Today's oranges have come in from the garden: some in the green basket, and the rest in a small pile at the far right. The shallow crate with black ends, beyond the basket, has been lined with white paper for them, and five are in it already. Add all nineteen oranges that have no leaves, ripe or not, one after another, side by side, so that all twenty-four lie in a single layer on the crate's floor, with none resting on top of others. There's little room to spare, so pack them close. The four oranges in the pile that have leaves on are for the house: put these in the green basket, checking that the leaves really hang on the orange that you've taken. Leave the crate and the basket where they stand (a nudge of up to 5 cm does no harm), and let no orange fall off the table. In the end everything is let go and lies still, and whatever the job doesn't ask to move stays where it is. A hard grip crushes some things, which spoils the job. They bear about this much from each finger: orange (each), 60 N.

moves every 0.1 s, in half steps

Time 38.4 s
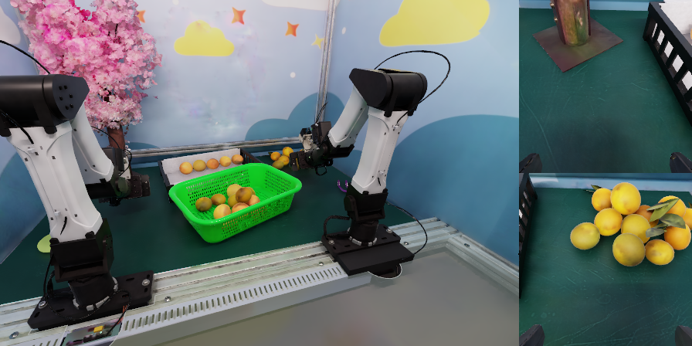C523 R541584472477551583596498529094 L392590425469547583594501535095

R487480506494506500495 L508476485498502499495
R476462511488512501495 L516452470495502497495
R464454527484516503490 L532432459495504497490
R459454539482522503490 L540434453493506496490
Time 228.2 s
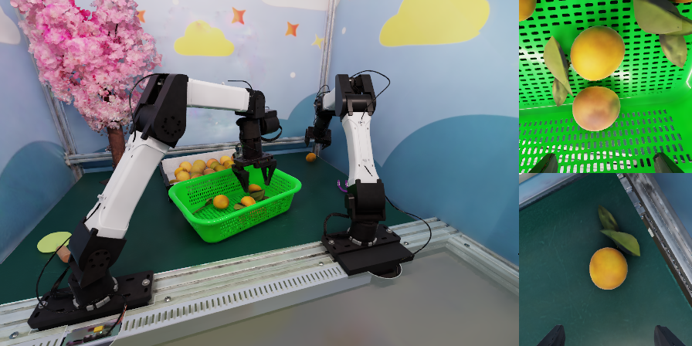C523 R564583519498584555598512485063 L498581409510599490584497554072

L491474484
L492478488
L493484490
L494488495
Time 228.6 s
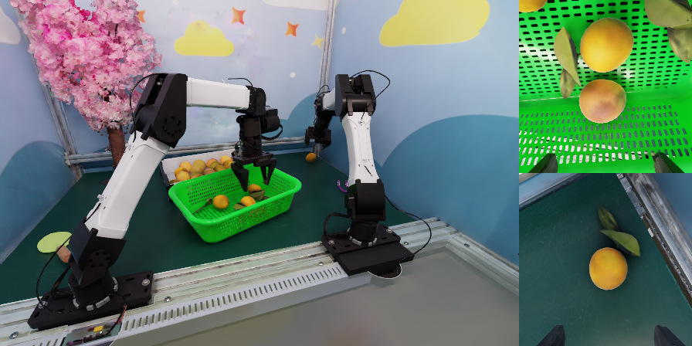C523 R564583519499584555598512485063 L497579407508599488583500555072

L498488499
L500488500
L501490502
L501490504
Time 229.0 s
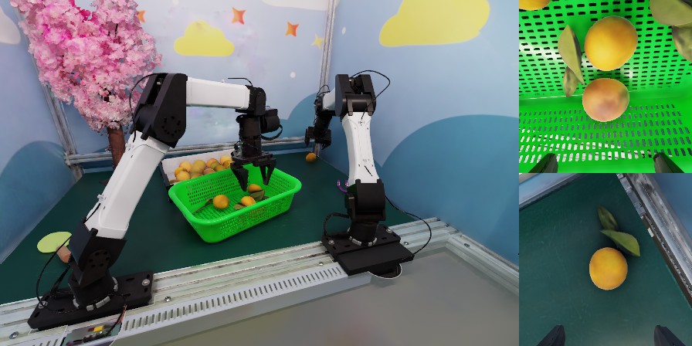C523 R564583519499584555598512485063 L497579407508599488583500555072

L501490504
L501496504
hold
hold
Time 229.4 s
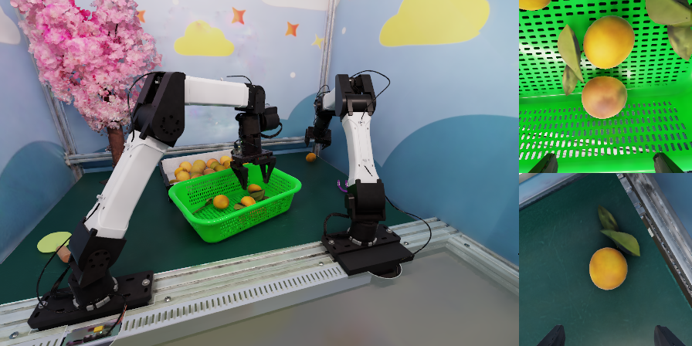C523 R564583519499584555598512485063 L497578407509599488583499555072

hold
R497522518495504497500 L504528493509496504500
R494544537491510496500 L507554481518490505500
R496562545488514495500 L507574479523486508500
R497576532484516494500 L515580496527484507500
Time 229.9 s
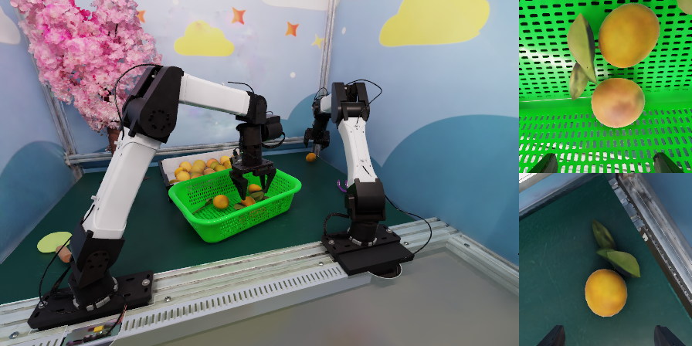C523 R565589527503585553597510479063 L497585401504600494582500557072

R496578522486510496500 L518582520523486502500
R498570523491506498500 L514586527516488499500
R502558522 L509578524510492499500
R504548520 L506574519506494500500
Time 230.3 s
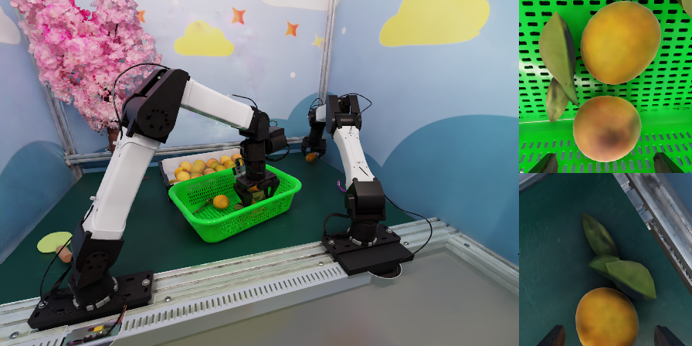C523 R565600531505587550597508476063 L499593403505600503580494560072

R504534513 L501568512
R503524510 L496566507
R502514506 L492560502495498506500
R501510504 L491556498494498508500
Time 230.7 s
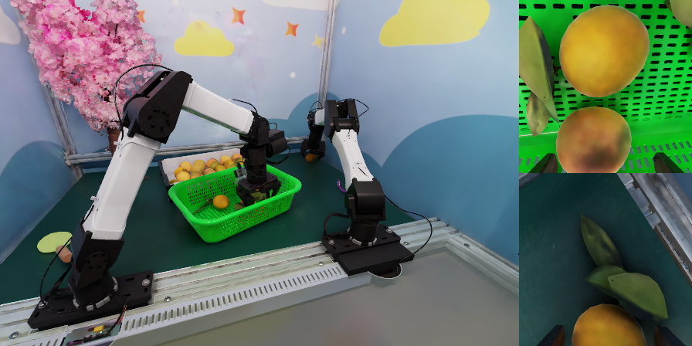C523 R565603534505587550597508476063 L501595405507600506580490560072

R501510498498500499495 L489550497494498508495
R501508496498500499495 L488548495492498509495
R503510495498500499490 L486546496492498509490
R503510495498500499490 L486546494492498509490
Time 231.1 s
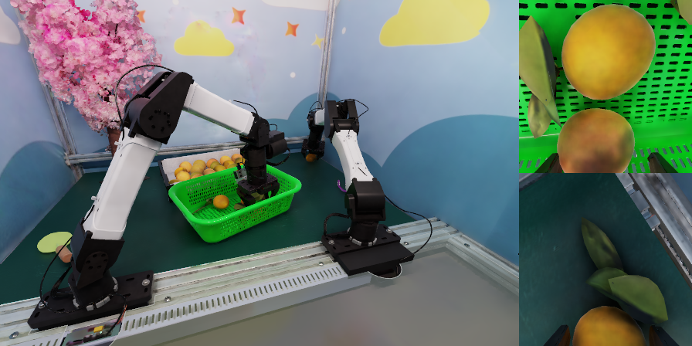C523 R565602534505586550597508476054 L500597404506600505580493560063

R500510494498500499490 L488542495494498508490
R500510494498500499490 L494534500497498503490
R501492489498500499490 L497504503498500501490
R502476487498500499490 L496486501498500501490
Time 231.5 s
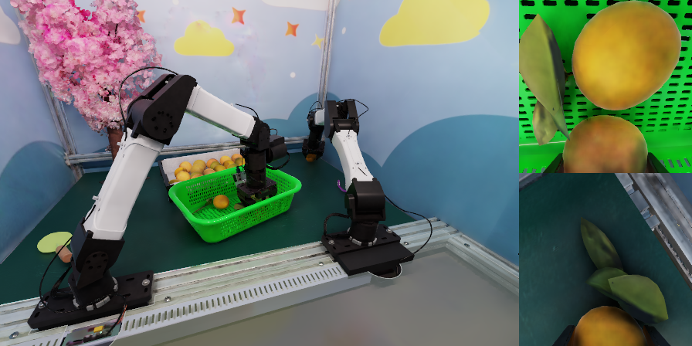C523 R565602534505586550597508476046 L499599404504600503580495560055

R504442478498500499490 L494452500498500501490
R504410472498500499490 L493418498498500501490
R502374458498494499495 L476392505502502501495
R497338455503486497495 L460380505507506502495
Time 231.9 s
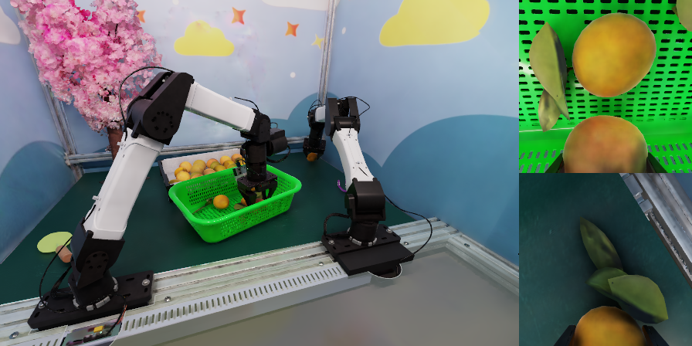C523 R565598529506589545597506476045 L499593405503600503579496561053

R496350472510488497495 L458402500507508502495
R490358472510484497505 L449406502509510502505
R486380465504482499500 L448410509512512499500
R485402463499482498500 L449418511512512499500
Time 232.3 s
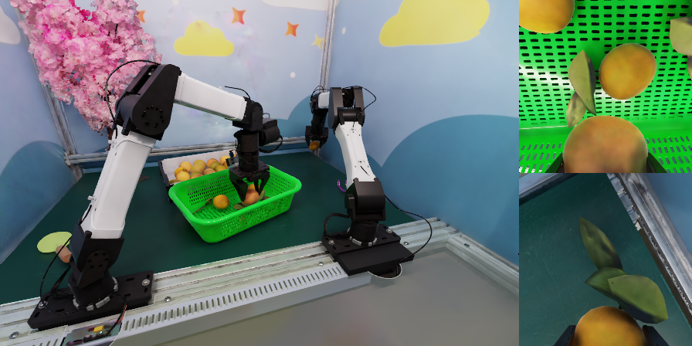C523 R565584525505589545598504481045 L492586407502600505580496559053

R481392457500480500500 L437422512513514500500
R476374455504478499500 L426428511513518502500
R470362446504474499500 L420432511514520504500
R462360442504472501500 L417430516516520506500
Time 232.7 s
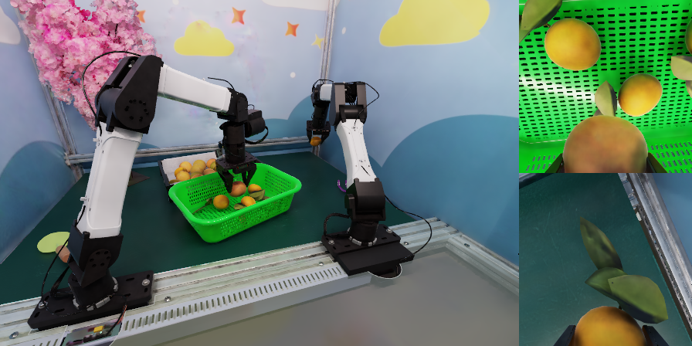C523 R564575518504591541599501489045 L482581410500600509583495556053

R454370434504470501500 L421430517518522505500
R450386427500470500500 L425434515518522505500
R446400420498468501500 L427436515518522505500
R444414416496468501500 L430438518520522505500
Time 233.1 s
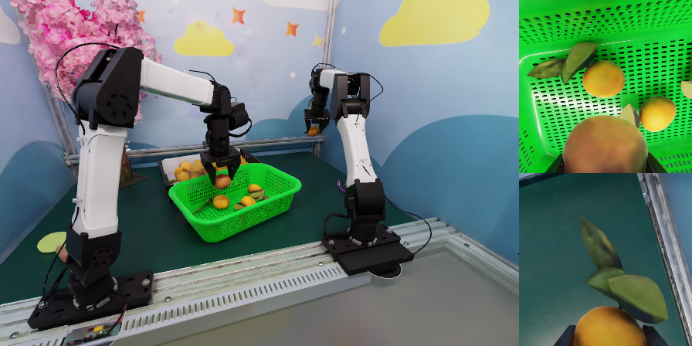C523 R558562509500592539600500501045 L470577414498599513586495550053

R443424412494468502500 L433438519520522505500
R443430412494468502500 L435440521520522505500
R441434411494468502500 L438440522520522505500
R440440409495466504500 L440442522520522505500
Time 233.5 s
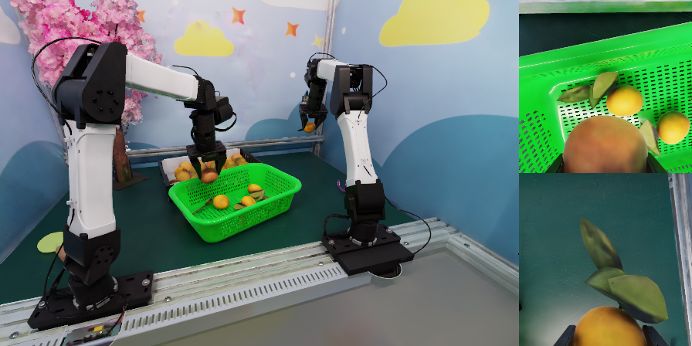C523 R551556498496594534599499515045 L460574417496598518590496544053

R440444407495466504500 L441444519520522505500
R440448409497466503500 L443444519520520505500
R438450410497466505500 L447444518522520504500
R438456410497466505500 L447444519522520504500
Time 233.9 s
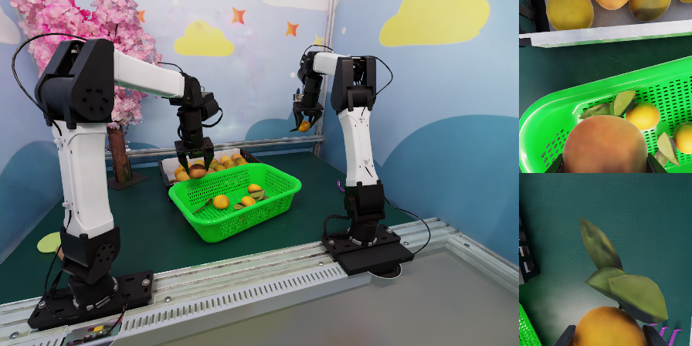C523 R542553486492596528596499529045 L450571420494597522592497538053

R438460410498466507500 L449446519522518504500
R438464410498466507500 L452446520520518505500
R438466410496466509500 L454448520520518505500
R437468412496466509500 L456448519520518505500
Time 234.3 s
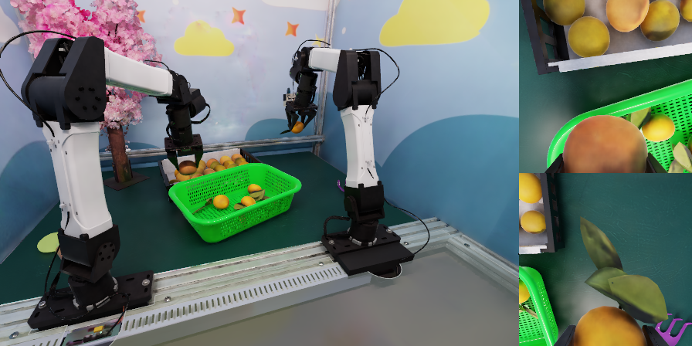C523 R533551474488597523590501544045 L442570423493596526594498533053

R436472410496466509500 L457448519520516503500
R438476410496466509500 L459448518520516503500
R438478408496466509500 L463450517520516503500
R441478411497466511500 L467452516520514503500
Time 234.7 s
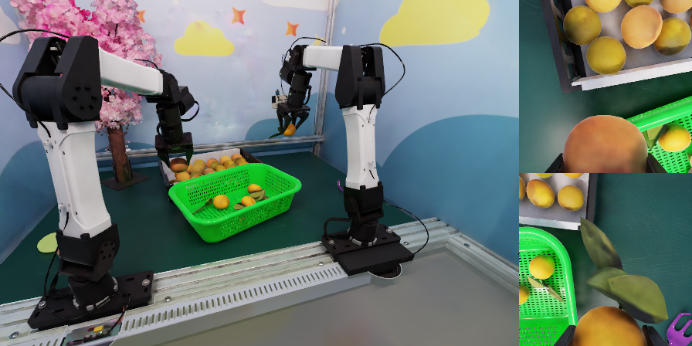C523 R524551463484597517582504557045 L435569425492595529595499530053

R441482411497466511500 L469452515520514503500
R441484411495466512500 L471450515519514501500
R439488413495468512500 L471452515519514501500
R438490414496468514500 L473452514519512501500
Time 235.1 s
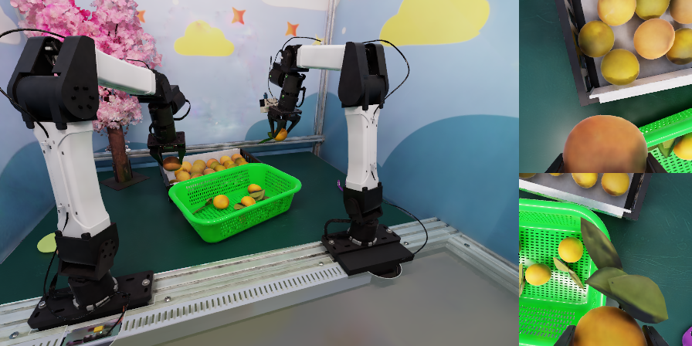C523 R515553451480598510572507569045 L429568427491595531596501527053

R439492413496470514500 L479454512518512499500
R441492417498470515500 L481454514518512499500
R439492420499470517500 L483454513520512498500
R440494422499472519500 L483454513520512498500
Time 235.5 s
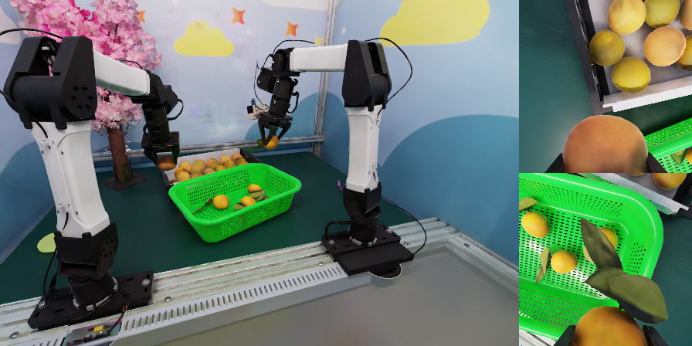C523 R506556438478598503561511579045 L424569429490594532597501525053

R440498422499472519500 L487454512518512499500
R438500422499474519500 L487452514518510499500
R438500424500476521500 L489452514518510499500
R438502424500476521500 L492454515518510499500
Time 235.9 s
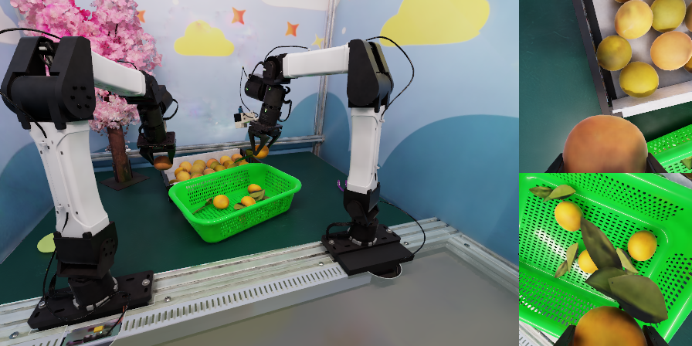C523 R498561427475597498548514586045 L421568430490594533597502523053

R441504426500478521500 L492454515518510499500
R439504426500480521500 L493456512518508499500
R440506428500482521500 L495458512518508497500
R443506431500484521500 L497458511516508497500
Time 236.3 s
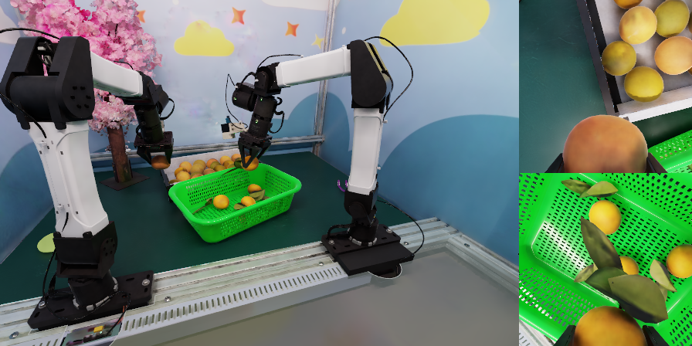C523 R490566416473596494537516591045 L419568430490593535597502522053

R457496452500488521500 L501458510516508497500
R461492459500492521500 L503456510516508497500
R464490463500492521500 L505456509516506497500
R466492460499492519500 L505458509516506497500
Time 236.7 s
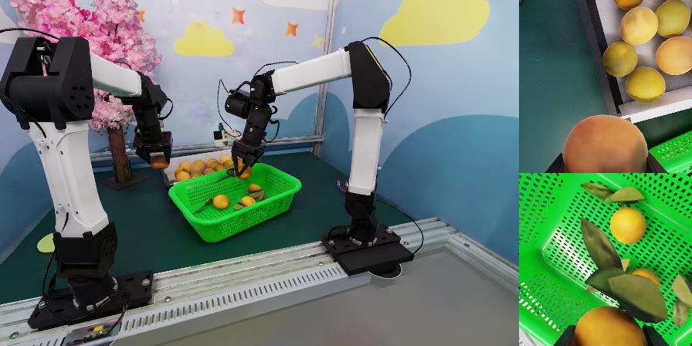C523 R485570410470595493532517593045 L418568431491593535598502522053

R467490459499492517500 L505458509516506497500
R475484472498494515500 L505458509516506497500
R481482476498496515500 L504460507514504498500
R483484476498496513500 L502466506512504499500
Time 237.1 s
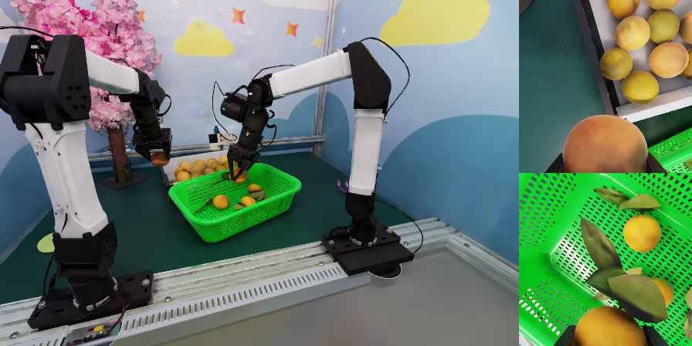C523 R482572407468595493530517594045 L419565431492592539598500520053

R484488473497496511500 L502480506508502500500
R483486471498494513500 L500492506
R484488473498494513500 L499498504
R485490475497494511500
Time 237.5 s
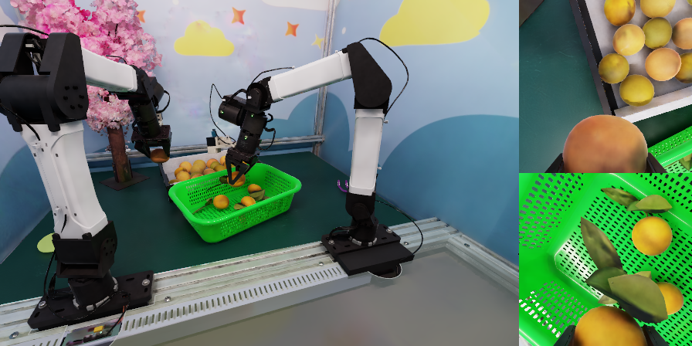C523 R481573405468594493528517594045 L419563432493591542598499519053

R486484479497496511500
R487480483497498511500
R492482486497498511500
R492482486496498509500
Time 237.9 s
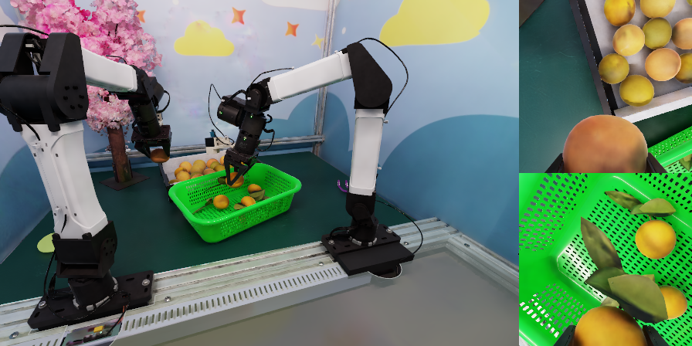C523 R480574404467594493528517595045 L419563432493591542598499519053

R494482485496498509500
R494480485496496509500
R494480487496496509500
R495484491498498507500
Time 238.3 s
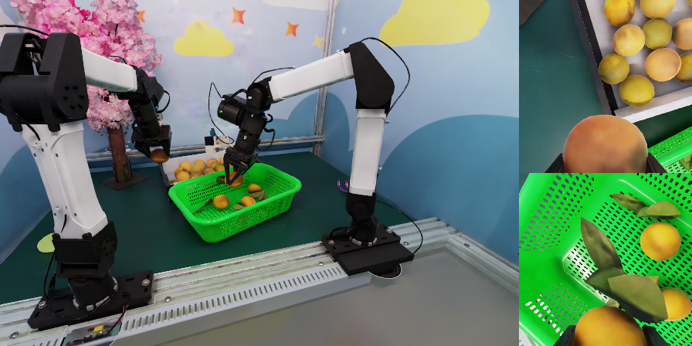C523 R480572403464593491526519595045 L419563432493591542598499519053

R498490494
R499498496
hold
hold
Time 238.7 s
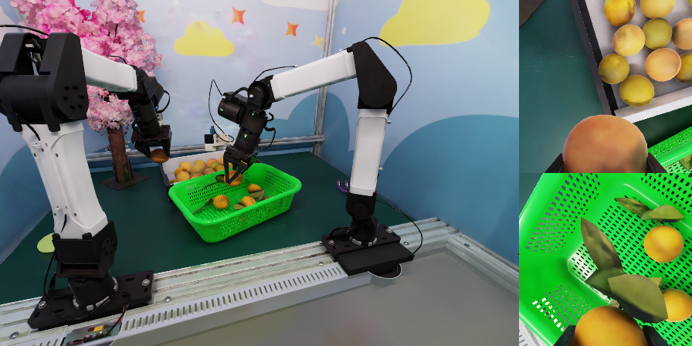C523 R479571402463592491526520595045 L419563432493591542598499519053

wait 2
R483522499
R463546496
R457568494
R460588499
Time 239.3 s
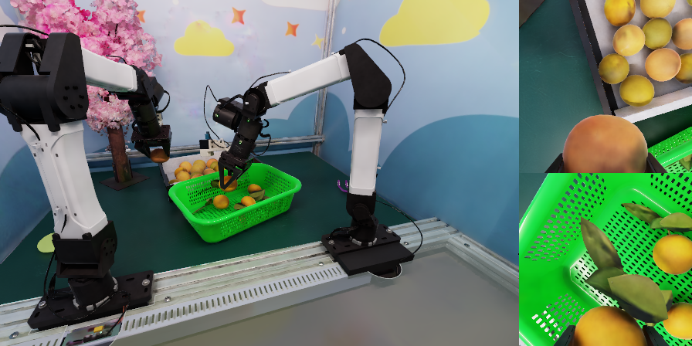C523 R475577400463592489524521595045 L419563432493590542598499519053

R474576505
R480554510
R482556511
R487574512
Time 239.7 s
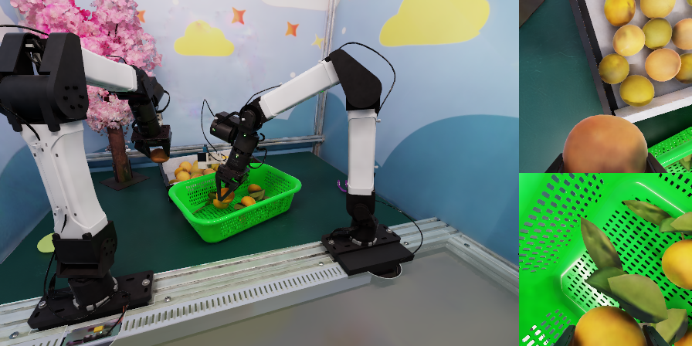C523 R473585400462592489525521595045 L419563432493590542598499519053

R493584510
R493580510
R489556512
R487538512505502503500
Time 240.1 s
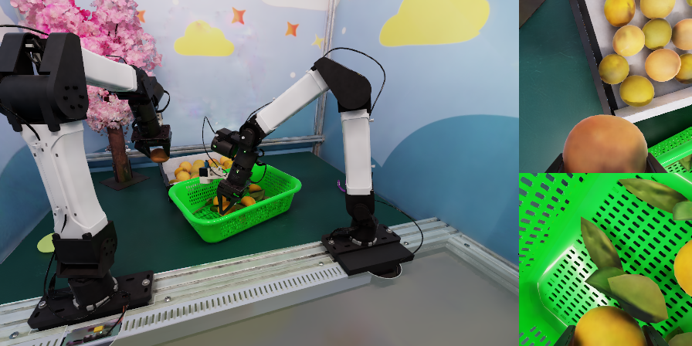C523 R473595400463592489525521594045 L419563432493590542598499519053

R489528512
R493524510
R498520509503500497517
R502518506503500495517
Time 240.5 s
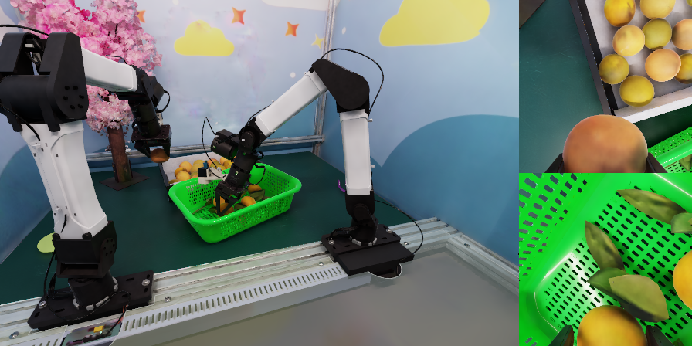C523 R472596401461591490525521595055 L419563432493590542598499519053

R504516505503500495511
R506516507502502493500
R510502507502502493500
R513488509502500493500
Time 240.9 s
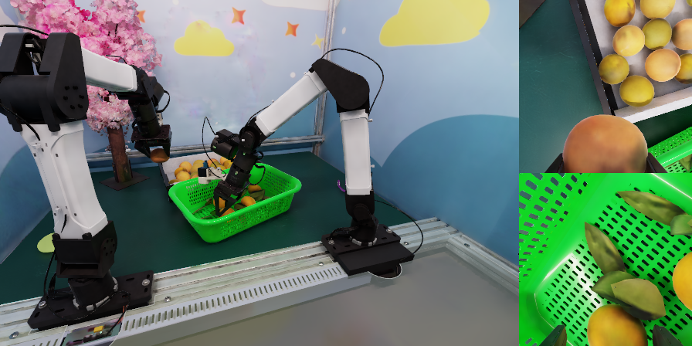C523 R472596401461591490525521595061 L419563432493590542598499519053

R521458515502500493500
R525426520
R519404536506508500500
R517400551509514502500
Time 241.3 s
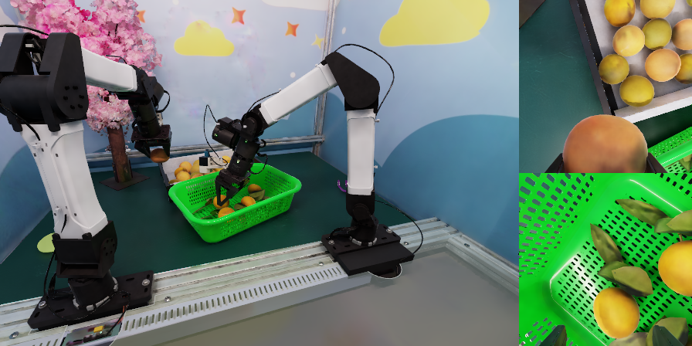C523 R473586402459591491526521594061 L419563432493590542598499519053

R514428569508520498495
R510450578509524495495
R503468589509528495490
R498478592510532497490
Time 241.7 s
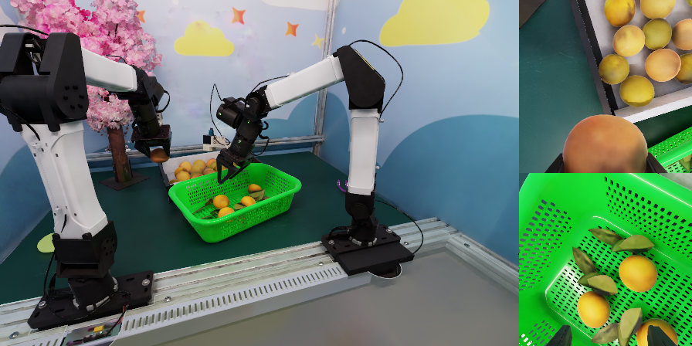C523 R473575413455589500535518592051 L419563432493590542598499519053

R490486596510534499490
R487494600508536500490
R482494603509536504490
R475490607512538507490
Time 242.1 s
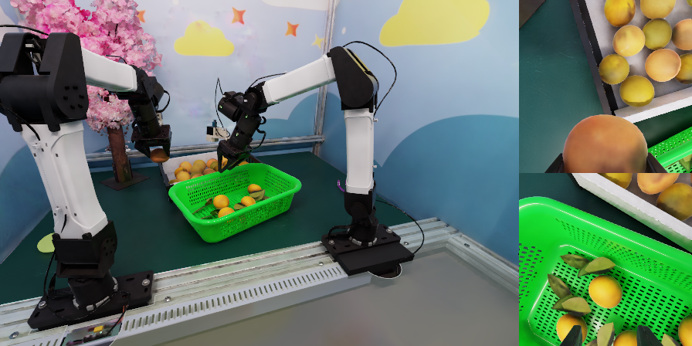C523 R471572426454588510549516586036 L419563432492590542598499519053

R471488608514538511490
R468488611514538513490
R468492613513538515490
R467494616513540517490
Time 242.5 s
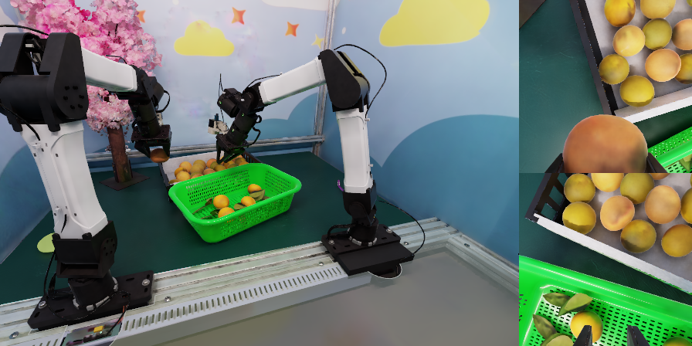C523 R466571439451584521561517577022 L419563432492590542598499519053

R467496616513538517490
R467494616514538519490
R466496618514536521492
R468498620514534521494
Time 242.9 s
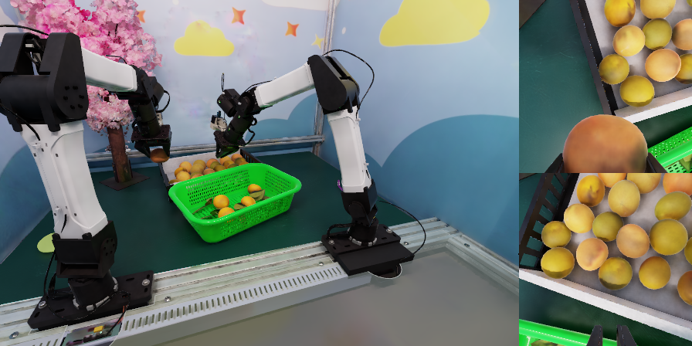C523 R462571453447579532571520567007 L419563432492590542598499519054

R471504615512532519500
R474506603511528518500
R478506590510524514500
R484502567509518510500
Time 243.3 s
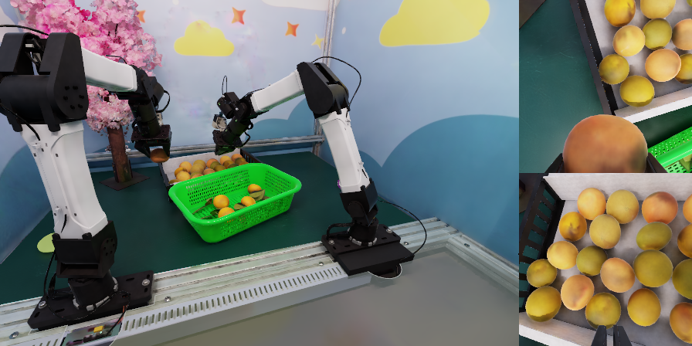C523 R458572464446574539576524560003 L419563432492590542598499519054

R489502562509514508500
R491504557508514506500
R492508559508514506500
R493512556507512504500
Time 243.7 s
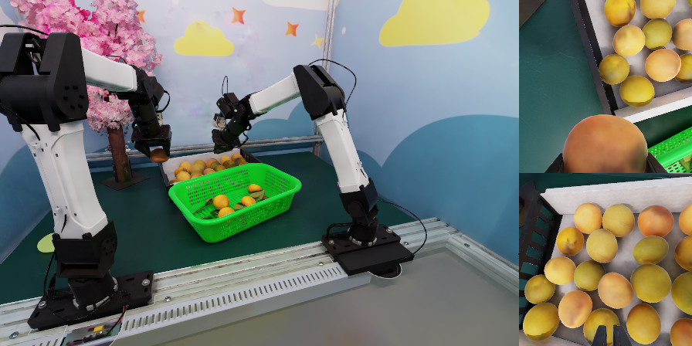C523 R456573468444572542577526558003 L419563432492590542598499519054

R497512553507512504500
R497510549507510502500
R497508547507510502500
R495508547507510504500
